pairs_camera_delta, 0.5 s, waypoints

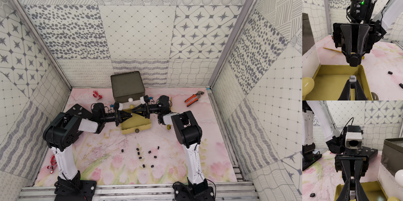R -102 61 874, -99 9 -13, -15 -76 64, 11. L -129 92 903, 98 -8 19, 19 72 -66, 9. Camera 908, 1 -61 -79

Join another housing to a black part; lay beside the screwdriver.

R: position x=-3 y=-7 z=-10 rotation rx=+2.2 ry=-0.8 rz=+0.5 grip=-11 | L: position x=+3 y=-13 z=-11 rotation rx=+4.7 ry=+1.8 rz=+0.3 grip=-9
